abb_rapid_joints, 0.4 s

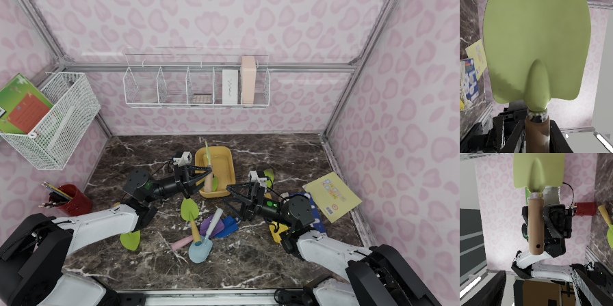R joints 25 75 19 71 -47 105, 241 -58 268, 29 94 17, -2 19 -98, 71. L joints -28 90 40 61 45 -99, 307 2 280, 27 -95 13, 1 14 99, 23. Camera -45 -59 803, 64 -1 -77, -1 -100 0
T_ROB_R: MoveAbsJ [24.7,74.8,19.2,71.1,-47.1,105.1], vmax, fine, tool0;
T_ROB_R: g_MoveTo 70.9;
T_ROB_L: MoveAbsJ [-28.5,89.9,39.7,61.0,45.4,-99.4], vmax, fine, tool0;
T_ROB_L: g_MoveTo 22.5;

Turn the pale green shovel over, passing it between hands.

T_ROB_R: MoveAbsJ [34.4,79.4,28.0,63.6,-35.7,101.3], vmax, fine, tool0;
T_ROB_R: g_MoveTo 70.3;
T_ROB_L: MoveAbsJ [-28.5,89.5,39.7,60.3,45.0,-99.1], vmax, fine, tool0;
T_ROB_L: g_MoveTo 0.0;
